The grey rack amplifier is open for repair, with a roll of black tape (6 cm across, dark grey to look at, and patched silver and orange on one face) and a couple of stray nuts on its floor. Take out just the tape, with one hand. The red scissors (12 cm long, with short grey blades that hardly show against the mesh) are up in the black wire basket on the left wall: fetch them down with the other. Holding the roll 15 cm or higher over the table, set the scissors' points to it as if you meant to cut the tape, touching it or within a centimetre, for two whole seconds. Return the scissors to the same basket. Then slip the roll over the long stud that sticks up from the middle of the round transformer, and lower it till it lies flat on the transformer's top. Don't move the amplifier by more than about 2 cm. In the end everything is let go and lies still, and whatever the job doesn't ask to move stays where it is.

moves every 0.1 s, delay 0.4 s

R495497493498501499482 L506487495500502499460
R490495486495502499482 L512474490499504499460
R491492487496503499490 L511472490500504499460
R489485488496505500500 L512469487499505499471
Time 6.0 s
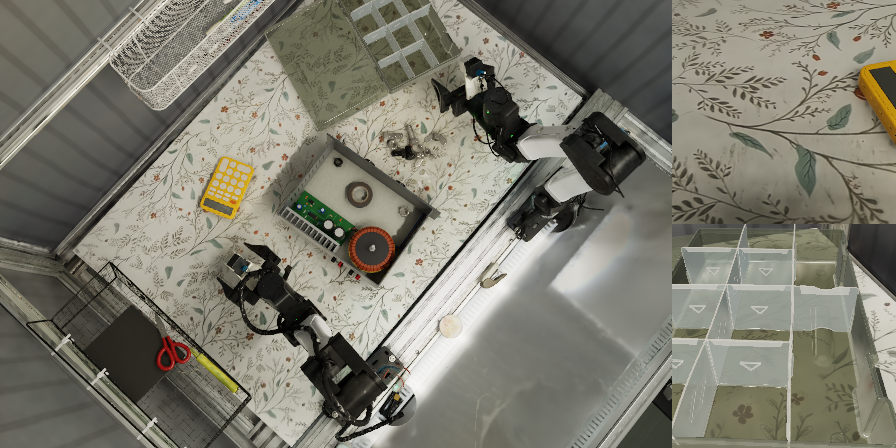C581 R558841394454531583588503547094 L434849281424539552558505581095

R490485489495507500500 L514477484496506496481
R487485485493508499500 L518474481494507495495
R488485483492509499500 L516466482496508496500
R490487482491510498500 L514463484496508496500
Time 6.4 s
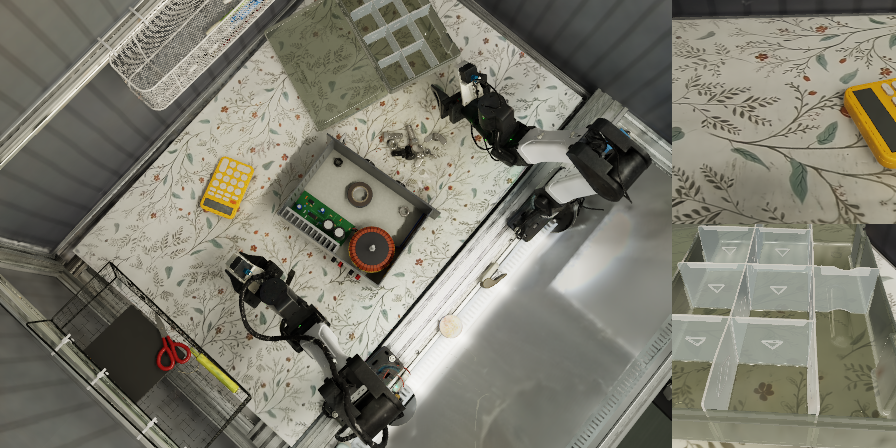C581 R556842389454536581588502548076 L436840280425537556561504579039

R492489481491511498500 L512462485495509495500
R498492488493509498500 L510475490496507496500
R499491488494510498500 L508475489496507496500
R497489487493510498500 L508473487496508495500
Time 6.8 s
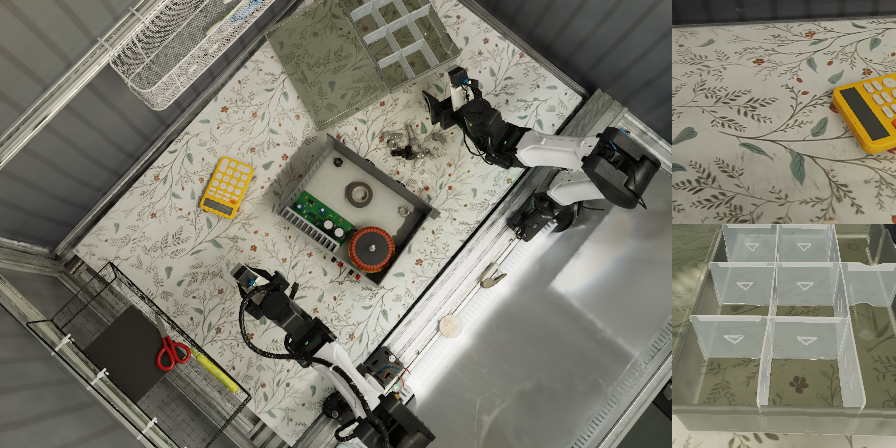C581 R549838383457542580589504546076 L441830274430539559565503576027

R490483481493509499500 L505460484496509496500
R494485487495508500500 L505463490499507499500
R498492487494509497500 L508464491499509499500
R498498485493509495500 L509469489497509497500
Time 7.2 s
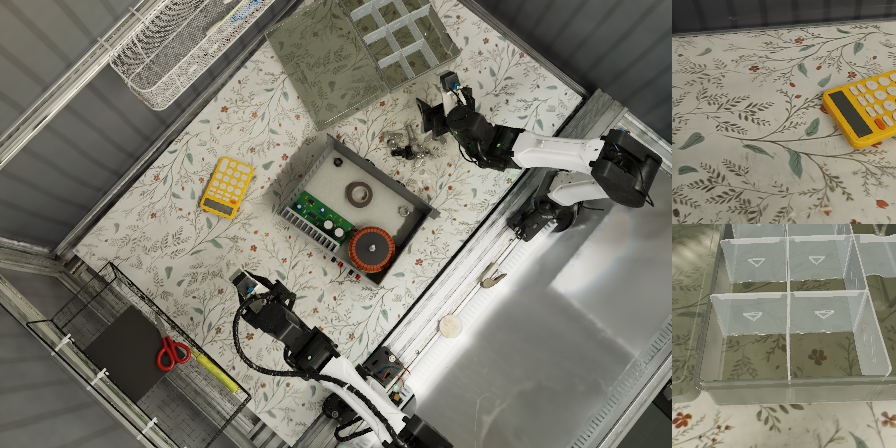C581 R546837378463550578591504541076 L443822270435544562570503572027

R492494480492509495500 L506459484498509497500
R495494486495508497500 L505464490499508499500
R498495486495509496500 L507467491499509498500
R499497485494509495500 L509471490497510496500
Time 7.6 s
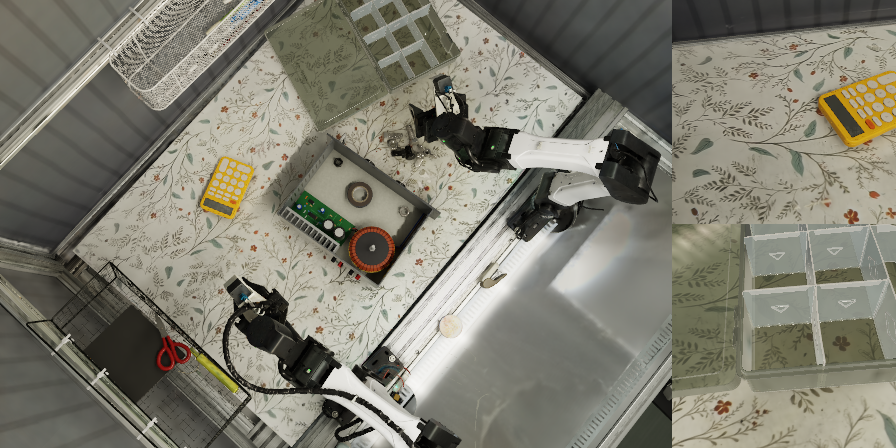C581 R542833372465555576593507537076 L443811265439546565574502568027

R492494480493509495500 L507461486498510496500
R496494486496508497500 L507467491499508499500
R499497485496508496500 L509470490499510498500
R500499484495509494500 L510472488498511496500
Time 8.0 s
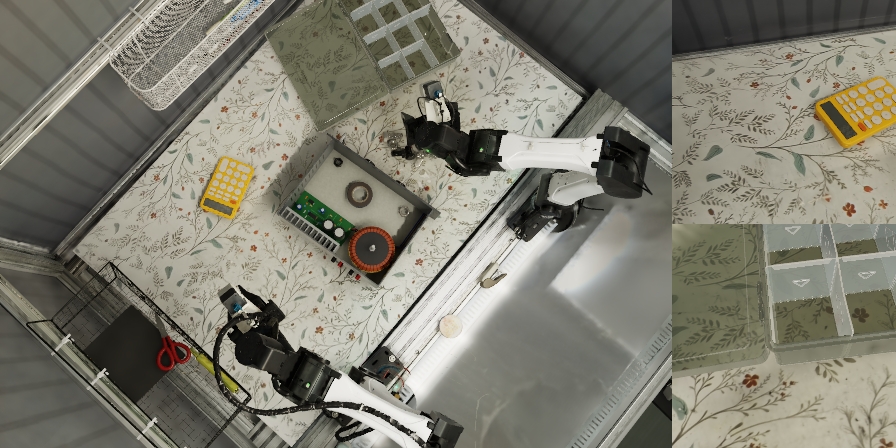C581 R537831366470561573594507533076 L443800261443548567577501564027

R493497479494509494500 L505462483498510496500
R497496486496507496500 L508470490500509498500
R498498482495508495500 L508476487497510498500
R497500478493509494500 L504480481493509498500
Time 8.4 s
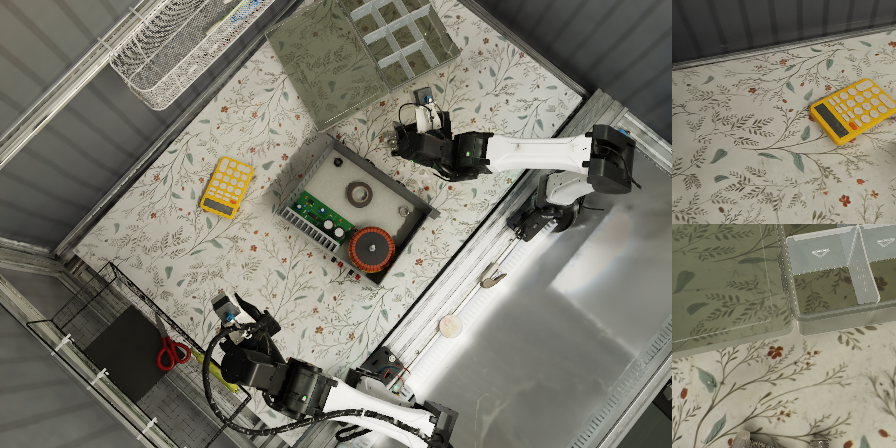C581 R533830360474567569595508529076 L442789257448550570580501559027

R492499478494507494500 L499480481493507499500
R491503473491507494500 L498486481489505503500
R493507469489508492500 L500493481485503504500
R488508464487509492500 L492494475480501507500
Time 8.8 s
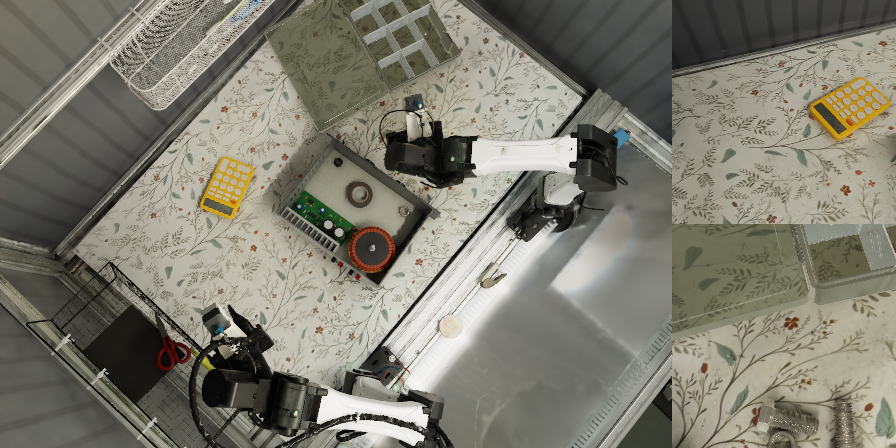C581 R528830355479572566597507523076 L441779251452552571583501555027

R487511460487509491500 L483496469477498509500
R491514460487510490500 L479502465475496510500
R492514461487510490500 L476504463475495510500
R502510473491508491500 L484503472481497507500
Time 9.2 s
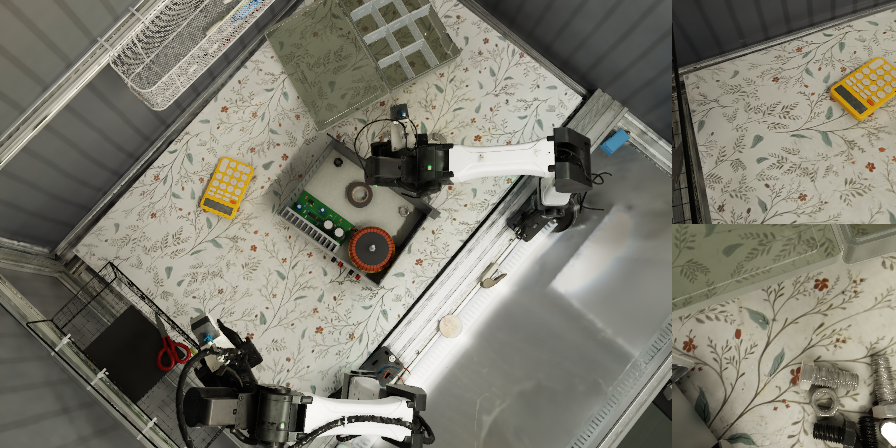C581 R520830346484578560598507517076 L437773245452557566585510552027

R504509476491507491500 L484501474483497507500
R505508478492506490500 L486501476484497507500
R499507477492506491500 L485500476484496507500
R504507482495504492500 L488498482488497506500
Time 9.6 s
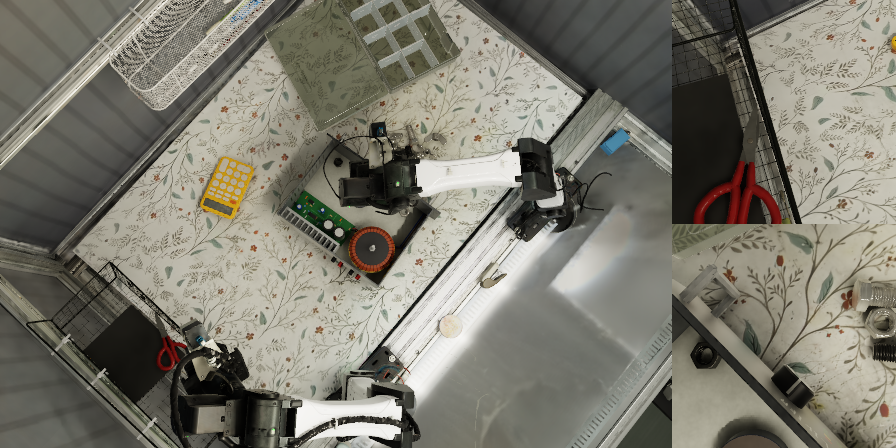C581 R510833334489586550599507510076 L430773236444565552581530550027

R509508484496503491500 L489501487491498503500
R510505487497503491500 L490503490494498500500
R505504487497503492500 L490505492496499498500
R506505488497503492500 L492506493497499497500
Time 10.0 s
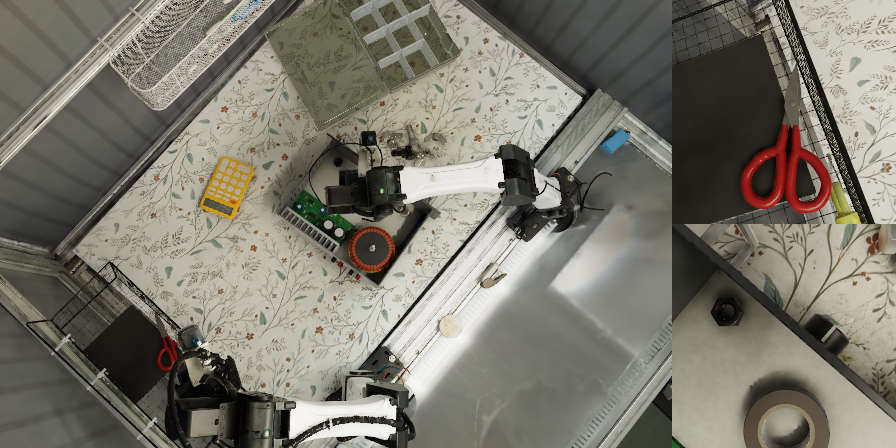C581 R506835328493591542600506504076 L427774231441569541579540546027

R509505489498502492500 L496505493497499497500
R510504490498502492500 L498505494497499497500
R509504490498502492500 L498504494498499497500
R508504490498502492500 L498505494498498496500
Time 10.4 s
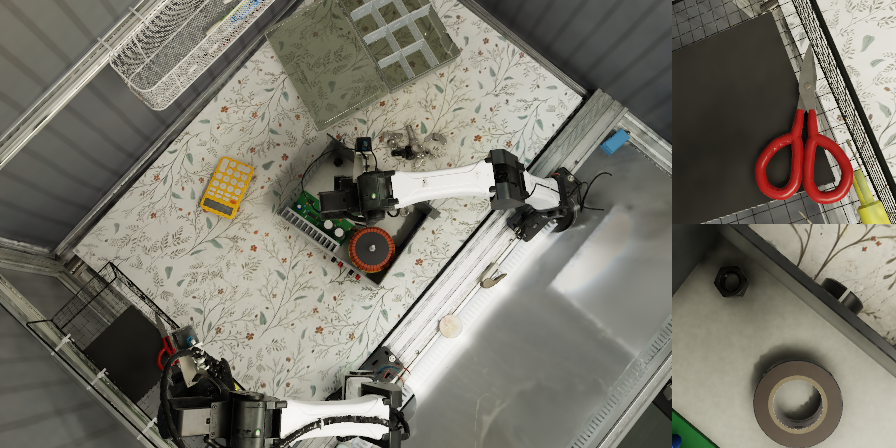C581 R504836324496592538600504501076 L424777229441572537579542544027

R510504492499502492500 L499503494498498497500
R513504495500501492500 L500500495
R514503497501500493500 L501497496
R513502498501500493500 L501496496
